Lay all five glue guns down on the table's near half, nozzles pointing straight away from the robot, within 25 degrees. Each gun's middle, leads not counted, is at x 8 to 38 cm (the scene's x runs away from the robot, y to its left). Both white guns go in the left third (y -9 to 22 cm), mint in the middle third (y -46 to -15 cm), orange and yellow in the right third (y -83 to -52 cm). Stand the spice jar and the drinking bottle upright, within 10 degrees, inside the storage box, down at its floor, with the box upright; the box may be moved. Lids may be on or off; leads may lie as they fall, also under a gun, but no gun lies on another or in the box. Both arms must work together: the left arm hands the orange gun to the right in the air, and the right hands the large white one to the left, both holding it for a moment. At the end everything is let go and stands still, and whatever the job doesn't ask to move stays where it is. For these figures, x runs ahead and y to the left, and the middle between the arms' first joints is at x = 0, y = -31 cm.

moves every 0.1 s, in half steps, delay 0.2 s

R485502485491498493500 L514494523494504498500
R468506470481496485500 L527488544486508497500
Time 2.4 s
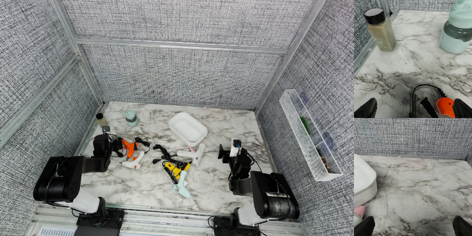C549 R572690369501524597600497500089 L406697383484547587599509513089

R457508457475496480500 L541478569480512495500
R456520451468496476500 L550474581477514494500
R479542457467502480500 L540490553477512494500
R481552453460502477500 L539506541473512492500
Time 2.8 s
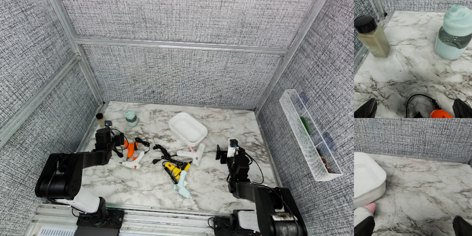C549 R566686366498526597600492504089 L409694391487551585599509509089

R476548450458502475500 L539512539471512492500
R460534443458496471500 L544502551473514492500
R458522441458496469500 L546492553477514492500
R459524437454496467495 L541492541479512491500
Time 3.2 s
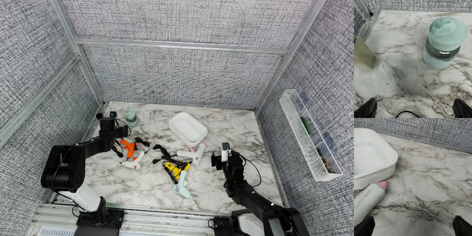C549 R559691358498541591598483510089 L414692400493559580600508503089

R461528431451494463495 L536498534479512491500
R484526447462500473500 L527506518483508493500
R486524445464500472493 L523506514486508495500
R480518439462498473493 L523504514488506495500
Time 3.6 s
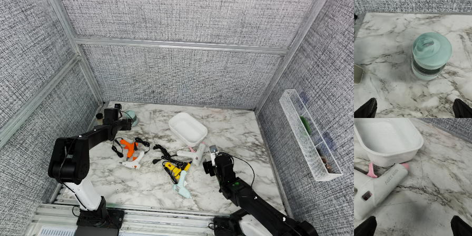C549 R548692350496558582593472524084 L419689408499565576600505497089

R479506453473500480500 L521498517492506495500
R475506452471498480493 L521492519494506494500
R476512444466496476493 L519492515494504494500
R481508455473498480500 L517494515496504496500
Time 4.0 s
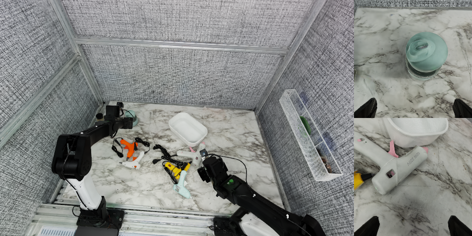C549 R542695342498570571588467535076 L421690410502570572600503494089

R475504452471494480493 L515496513
R472506446469492480493 L515496511
R479502455475494482500 L513496511
R470502450473490484500 L513492513500504496500
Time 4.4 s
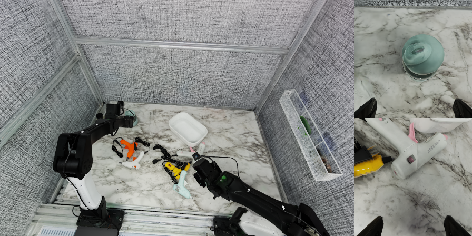C549 R536697335501580559582465546067 L422690411503571570600502493089

R468506442467488482500 L511490513
R473506452471490486500 L511490513
R466506444467488486500 L509492513
R466506438465486486500 L509494511
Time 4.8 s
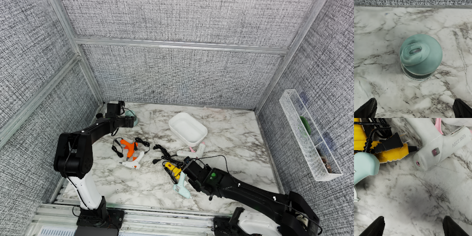C549 R529697328503587548575466557065 L422690411504572570600502492089

R468504448471488488500 L509494511
R470504448471486490500 L509492511
R479504451471488490500 L507492510
R472502450471486490500 L506496506
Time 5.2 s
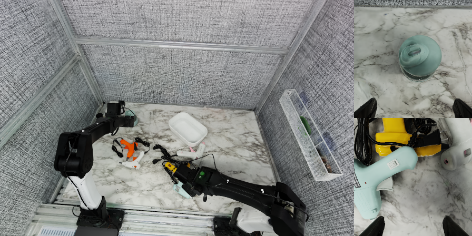C549 R522698321503593537568471568065 L423690412505572570600501492089

R479500459475488492500 L504500502
R483500463479490491500
R492500467481492491500
R490500469481490491500
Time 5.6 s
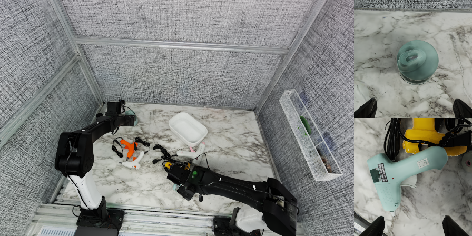C549 R517699316503596526563478575065 L423689413506571570600501491089

R492498472483492491500
R492498474485492493500
R494498474485490493500
R494498474485490493500
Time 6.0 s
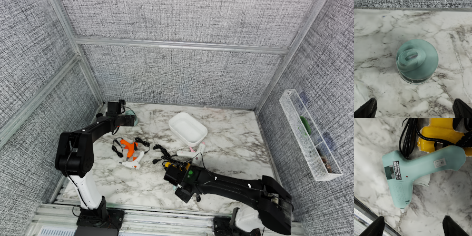C549 R514700313504598520560482578065 L424689413506571570600500491089

R496496478487492491500
R499496482491494493500
R503496486493494492500
R507496489493496492500
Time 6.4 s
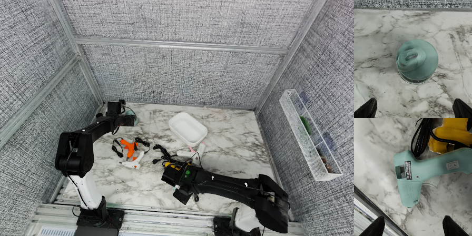C549 R512700311503599516557485581065 L424689413506571570600500491089

R507496489495496492500
R507496491495498492500
R507496491496498494500
R508496493496498494500
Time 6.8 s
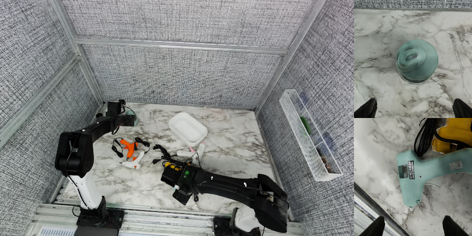C549 R512700310504599515557485581065 L424689413506571570600500491089

R506498494
R504500496
hold
hold
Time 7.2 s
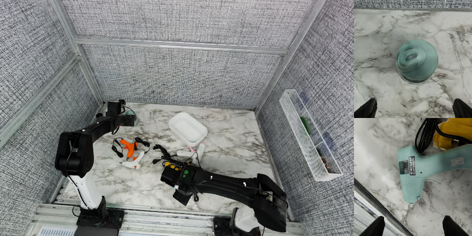C549 R512699310506599513556486582065 L424689413506571570600500491089

hold
hold
R500526506500504500500 L503516520
R501552512500506500500 L507532540
R503572514500506500500 L508548552
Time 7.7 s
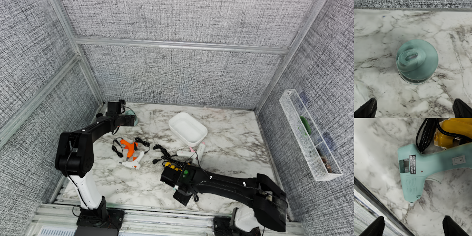C549 R513699309507599513555486582065 L424689413506571570600500491089

R505576514500506502500 L508550550
R501558516502506504500 L505536538
R495540516505504508500 L502520534
R495530514504502506500 L502512532
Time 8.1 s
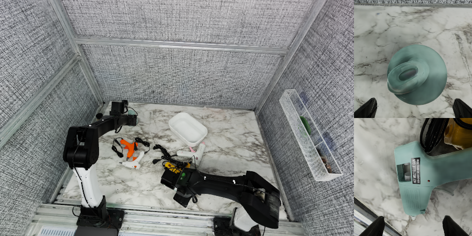C549 R514708309509599511555485582065 L424697419506573568600500491089

R499526512502502504500 L502512530
R503524510 L502514524
R507520508 L501514516
R508518505 L501510514
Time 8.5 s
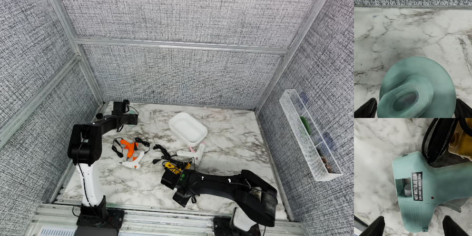C549 R512712311507599513556486582065 L425700424506572569600500491089

R510520505 L501510516
R510522505 L501512518
R510522505 L501514518
R510518505 L501512512
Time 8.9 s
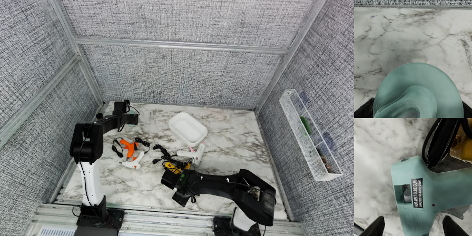C549 R512714311506599513556486582065 L425702426506572569600500491089

R510514505 L500508506
R510512503 L500502504
R510510503
R510510503
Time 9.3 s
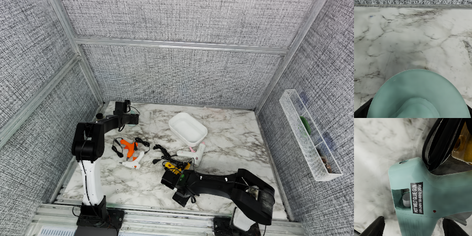C549 R512715312506599513556486581065 L425704428506572569600500491089

R508508501500504500460 L500502504500500500460
R504506502500502500460 L500502502500500500460
R502504500500502500460 L500502502500500500460
R502502500500502500465 L500502500498500500460
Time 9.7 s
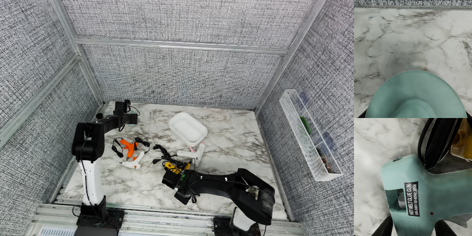C549 R513716312507599513557486581041 L425704428506572569600500491073

R502502500500500500465 L500502500498500500460
R502502500500500500465
L500502496
L500502496
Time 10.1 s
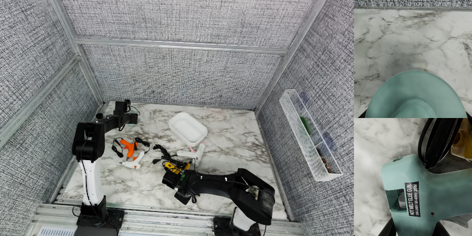C549 R513716312507599513557486581036 L425704429506571570600500491073

R504502500 L500502496
R504502500 L500502496
R504502500 L500502496
R504502498 L500502496
R504502500 L500502496
R504502500
R504502500
R504502500
R504502498
R504502500 L500502496
R504502500 L500502496
R504502500
R504502500
R504502500
R504502500
R504502500
R504502500
R504502500
R504502500
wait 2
R504502500
hold
R504472500 L500474498498504500490
R504444500500496498490 L500446498498506500490
R500414500498480498490 L522408496498514502490
R496388502498464498490 L542372499502522502490
R492374505496452500490 L577352505510526499490
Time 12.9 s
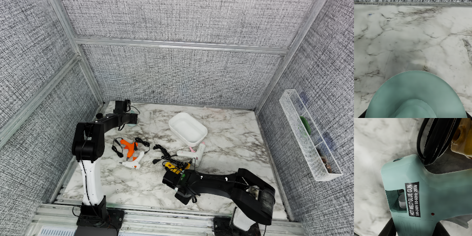C549 R514714312508599511556486582036 L425703427506575566600500491073

R498406502498462498490 L569368513518522499490
R506410498496458496490 L587380508518520499490
R510416493496458494490 L583408506514518499490
R504402498496456496490 L587418508514516499490
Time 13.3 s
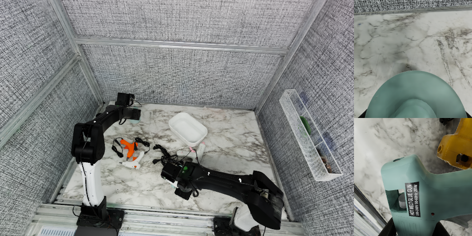C549 R512701313506599511541487590036 L434691425512578561598500481073

R500398500496456500490 L587418512518514497490
R502402506496458500490 L585424512518512497490
R508408505496456498490 L583426514518510497490
R511414507496458498490 L581428518518510497490
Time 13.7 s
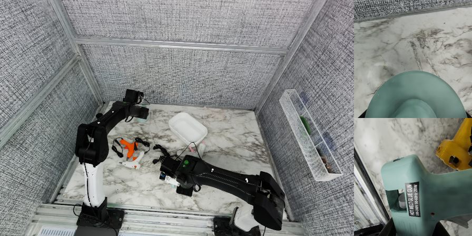C549 R512691313507599509522490597036 L449685422518579558596499472073

R509422511496456498490 L583436518518508495490
R509430515496456498490 L585452518516508495490
R507440518496456498490 L583468516512508497490
R508452524496456498490 L585478516510508497490
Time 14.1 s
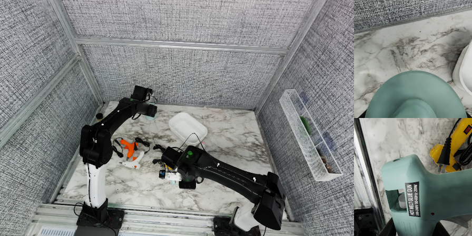C549 R513680316507599509504491600036 L462676420523577559593499465073

R506460528496454500490 L587478516512508497490
R504464530496456500490 L583474516512508495490
R502470530496454502490 L585474518514508495490
R500478530496452502490 L587476518514508495490
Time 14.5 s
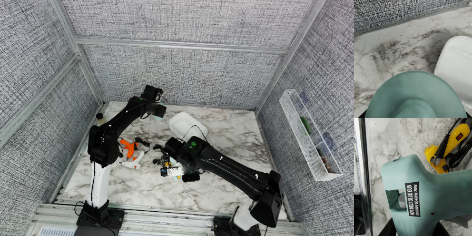C549 R515675321507599508485493599036 L476675418527578557591499458073

R500482528494454502490 L583480518514508495490
R498494522494454500490 L587482516514508495490
R495502516494452502490 L591484516516508493490
R495506510494454502490 L585482516516506493490
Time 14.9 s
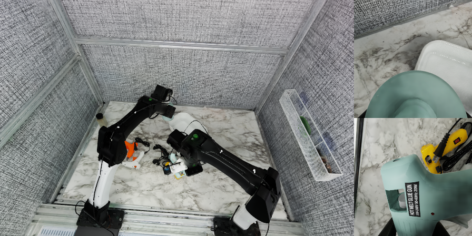C549 R516675327507600506467496594036 L489673416531578555588499452073

R492522507494454504490 L585496514517508491490
R494542498494452502490 L583508516517510491490
R496544494494456502490 L572510521517508491490
R493550490494454504490 L556532528515510491490
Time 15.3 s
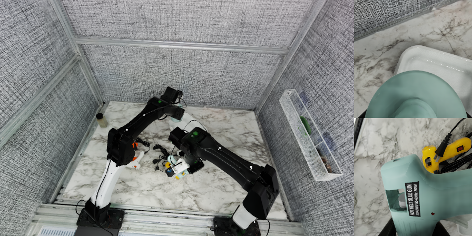C549 R517678329507600505448499585036 L502674413534577554585500447073

R491556489497452508490 L538546533515510491490
R489548489497460508490 L527536536515508491490
R493552484498458506490 L524544532517510491490
R487550487501456510490 L527540536521510486490
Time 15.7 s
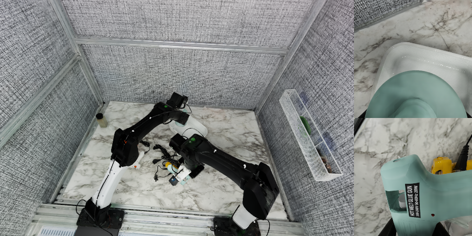C549 R518689327508600501432505573036 L508684412535578551582500443073

R487544487501460510490 L524534534521510486490
R487546485501456512490 L524524534521508486490
R481542487501452512490 L527506542525506482490
R483534485501458510490 L525498542525504484490
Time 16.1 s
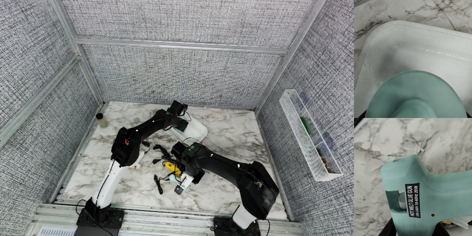C549 R520700325509600500420507559036 L508697410535580548581500441073

R483528483499460510490 L521500537521504486490
R481526485499464508490 L521492537519502487490
R485526483497468508490 L519492537519502487490
R487524483496470506490 L516498533517502489490
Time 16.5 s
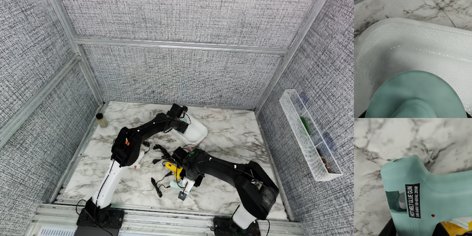C549 R520708324506600501411505545036 L509701411537578550580500440073

R487518483496476504490 L514502529515502491490
R487516485496482502490 L514500529513502491490
R487514485496486502490 L514500529513502491490
R491514487496488502490 L514502529513502491490
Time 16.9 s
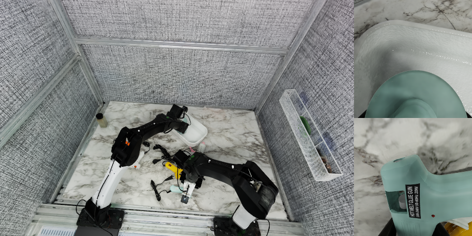C549 R519712323504600502406503535036 L509702412538577551580500440073

R493514486496490502490 L514504529513502491490
R493514486496490502490 L514508527513502491490
R493508486496492502490 L514508527513502491490
R493504486496494500490 L512504527512502493490
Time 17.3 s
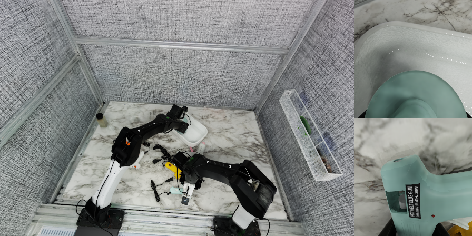C549 R519715323503600502405503532036 L509702412539576552580500440073

R491498487496494500490 L512502527512502493490
R493498486496494500490 L512502527512502493490
R493496488496496500490 L512502525512502493490
R495496488494496500490 L512500523510502493490
